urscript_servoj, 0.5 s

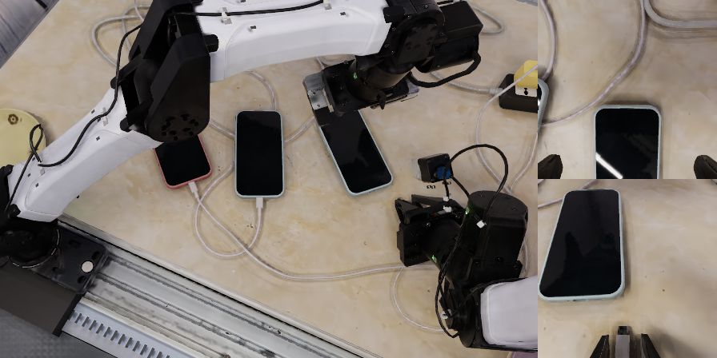R joints 20 91 8 45 -18 -11, 268 -157 20, 63 53 -57, 64 -77 -1, 22. L joints -48 146 139 -85 -19 -92, 365 -21 78, 24 23 -94, 69 -72 0, 93. Camera -88 -94 702, 41 18 -89, 40 -91 0
servoj([0.3493, 1.5881, 0.1329, 0.7894, -0.3059, -0.1933]) # right
rq_move(195) # right
servoj([-0.8360, 2.5535, 2.4254, -1.4834, -0.3376, -1.6130]) # left
rq_move(3) # left

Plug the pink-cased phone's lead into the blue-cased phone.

servoj([0.3961, 1.3002, 0.1699, 0.4720, -0.2667, -0.1658]) # right
servoj([-0.8015, 2.2929, 2.0194, -1.3411, -0.3410, -1.5840]) # left
rq_move(0) # left
